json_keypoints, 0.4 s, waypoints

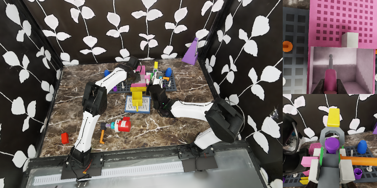R 365 -107 201, 97 -1 -22, -5 -98 -18, 31. L 492 1 70, 43 -19 -88, -1 -98 20, 17. Camera -160 3 880, 55 -4 -84, -9 -100 -1
{"right": {"points": [248.4, -105.5, 227.6, 366.6, -81.6, 205.4, 364.0, -131.4, 196.1]}, "left": {"points": [440.5, 22.9, 175.5, 491.8, -17.4, 73.2, 492.3, 18.4, 65.9]}}

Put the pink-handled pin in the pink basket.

{"right": {"points": [248.3, -105.5, 227.9, 365.8, -96.7, 202.8, 364.8, -116.3, 199.1]}, "left": {"points": [440.3, 22.9, 175.2, 491.5, -22.7, 73.9, 492.2, 23.6, 64.4]}}
